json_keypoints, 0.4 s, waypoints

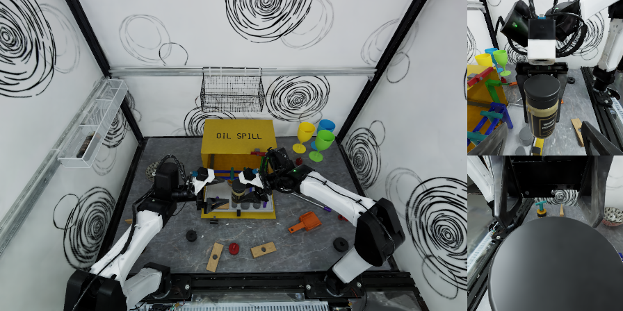R 254 30 230, -17 90 -41, 98 18 0, 46. L 241 89 280, 16 -97 -17, -99 -17 1, 76. Camera -119 63 901, 64 -2 -77, -1 -100 1
{"right": {"points": [274.3, -77.0, 280.0, 221.7, 24.4, 230.4, 287.0, 36.4, 230.4]}, "left": {"points": [221.2, 205.5, 300.3, 193.2, 80.8, 280.6, 288.3, 96.9, 279.9]}}

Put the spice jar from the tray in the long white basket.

{"right": {"points": [274.2, -77.0, 280.0, 227.5, 25.4, 230.4, 281.2, 35.3, 230.3]}, "left": {"points": [228.7, 164.9, 298.0, 206.1, 39.3, 277.0, 300.8, 59.2, 278.7]}}
